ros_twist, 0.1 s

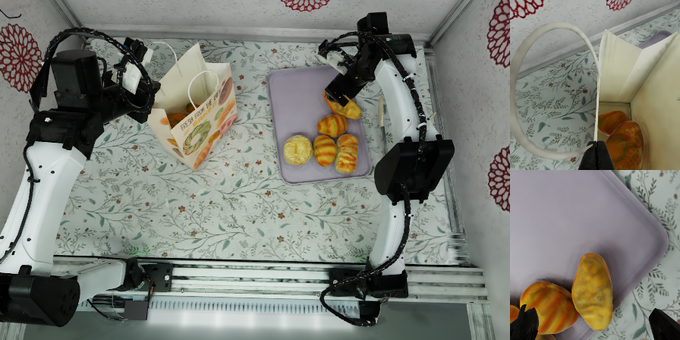R 515 -237 124, 27 13 -96, 75 -65 12, 92. L 401 222 275, 69 -41 -60, -52 -85 -2, 2. Camera 35 1 874, 29 0 -96, 2 -100 1

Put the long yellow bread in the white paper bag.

right_twist: {linear: {x: 0.000, y: -0.026, z: -0.011}, angular: {x: -0.04, y: 0.08, z: -0.01}}
right_gripper: {position: 0.092}
left_twist: {linear: {x: 0.000, y: 0.000, z: 0.000}, angular: {x: 0.00, y: 0.00, z: 0.00}}
left_gripper: {position: 0.000}
